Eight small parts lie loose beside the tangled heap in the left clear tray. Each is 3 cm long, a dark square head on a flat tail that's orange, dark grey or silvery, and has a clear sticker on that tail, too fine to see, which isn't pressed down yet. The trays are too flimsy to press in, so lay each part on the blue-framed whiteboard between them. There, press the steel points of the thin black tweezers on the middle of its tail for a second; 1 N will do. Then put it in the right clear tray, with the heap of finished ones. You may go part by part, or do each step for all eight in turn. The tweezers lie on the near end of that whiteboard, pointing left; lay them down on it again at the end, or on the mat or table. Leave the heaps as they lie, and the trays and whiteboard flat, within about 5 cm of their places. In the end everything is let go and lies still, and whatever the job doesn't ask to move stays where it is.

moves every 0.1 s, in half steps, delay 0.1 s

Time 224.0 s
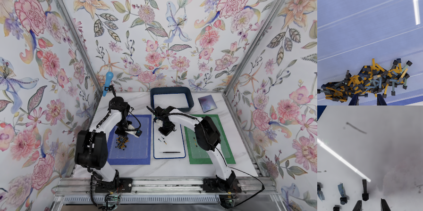C551 R518716361502600500570498572020 L451701352500600500466500406021

R489512491497494501500
R489510491497494501500
R490510492498494499500
R492508492
R495504496
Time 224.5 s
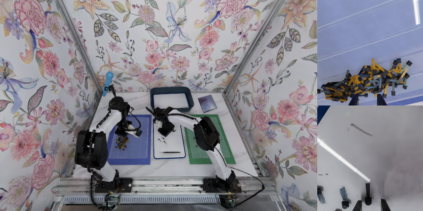C551 R517718360503600500568498573020 L451701352500600500466500406021

hold
R499496502
R499496502
R499496502
R499496502
R499496502
R499496502
R499496502
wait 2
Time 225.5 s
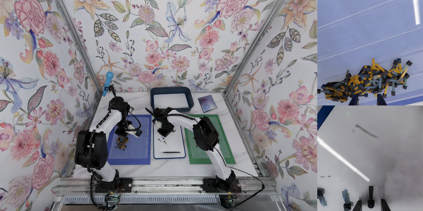C551 R516718360503600500568498574020 L451701352500600500466500406021

hold
R500498500499500502486
R500500500499500502486
R500500500500500500493
hold
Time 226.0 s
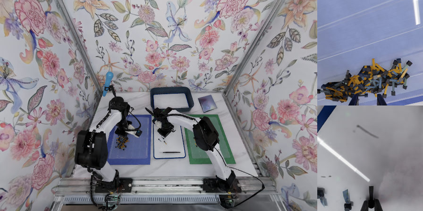C551 R516718360502600500567499574006 L451701352500600500466500406021

hold
hold
R502500501500500500506
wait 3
R500488500
R500476500
R500462500
R500454500
R511454500500508500500
R523456501500514500500
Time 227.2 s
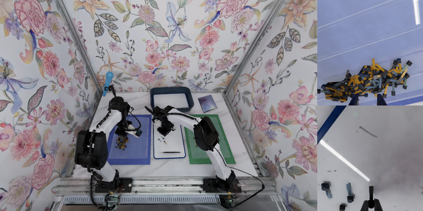C551 R516714361503600499567499574006 L451701352500600500466500406021

R547456496500520500500
R567452495503526503500
R586454492503528503500
R591462495505526504500
R581474497507522505500
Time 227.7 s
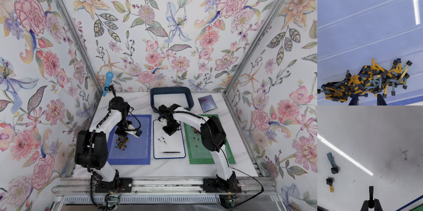C551 R529708358505600497576499565006 L451701352500600500466500406021

R580484496507518505500
R580486496507518505500
R583486498507516505500
R558484502507512505500
R558486500508510506500
